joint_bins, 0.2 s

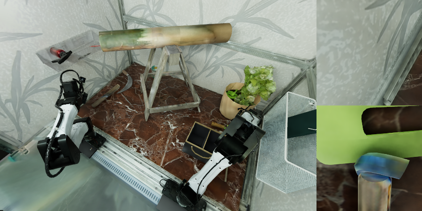R joints -16 123 89 -53 6 -23, 388 -430 17, 1 -10 -99, 12 -99 10, 20. L joints 45 28 21 -25 -15 31, 144 497 150, 42 73 -53, 50 -68 -54, 22. Camera -117 -236 782, 54 32 -78, 51 -86 0

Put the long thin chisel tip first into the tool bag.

131 120 130 128 137 137 0 128 128 128 128 128 128 60
